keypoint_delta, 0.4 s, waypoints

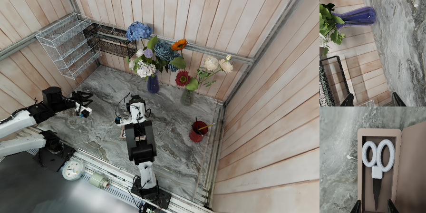R -148 791 385, -25 96 -9, 2 9 100, 29. L -404 660 528, 66 40 64, -38 91 -18, 46. Camera 860, 1 82 58, 100 -1 0

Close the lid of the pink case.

R528430482496504518503496527 L542500498483539464483543505
